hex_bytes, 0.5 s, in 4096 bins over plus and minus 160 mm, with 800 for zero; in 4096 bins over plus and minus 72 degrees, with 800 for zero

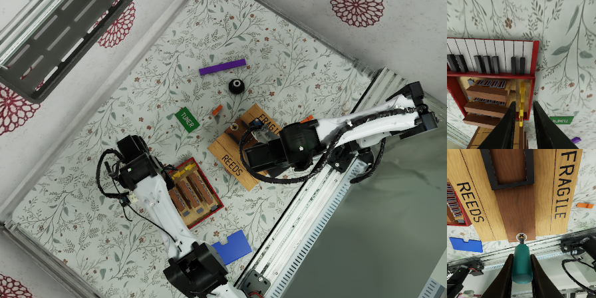R 142 813 120, 0 100 0, 81 0 58, 24. L -185 899 76, 0 100 0, -58 0 81, 27. Camera 985, 0 98 19, 100 0 0

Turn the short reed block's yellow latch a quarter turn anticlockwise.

7F77F68008028067FDDDC800800800800800800B3F
